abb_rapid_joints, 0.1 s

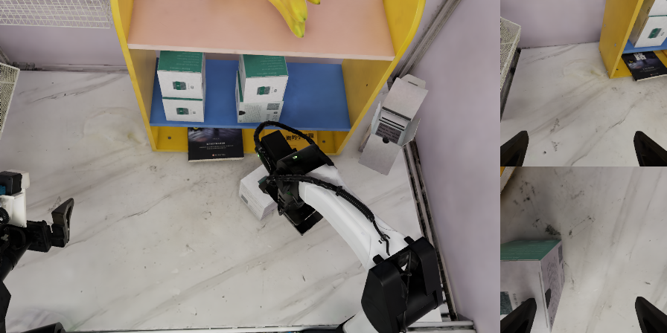R joints 27 98 78 -69 9 80, 287 -180 115, 8 -14 -99, -80 -61 2, 93. L joints 14 38 42 -36 20 12, 257 304 243, 87 -14 -48, -16 -99 0, 94. Camera -4 -15 950, 42 -8 -90, -3 -100 8
T_ROB_R: MoveAbsJ [27.1,98.1,78.5,-69.4,9.3,79.8], vmax, fine, tool0;
T_ROB_R: g_MoveTo 93.4;
T_ROB_L: MoveAbsJ [14.4,38.2,42.3,-36.0,20.5,11.7], vmax, fine, tool0;
T_ROB_L: g_MoveTo 93.8;

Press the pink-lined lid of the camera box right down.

T_ROB_R: MoveAbsJ [25.0,100.4,86.3,-72.7,3.8,77.3], vmax, fine, tool0;
T_ROB_R: g_MoveTo 93.6;
T_ROB_L: g_MoveTo 94.0;
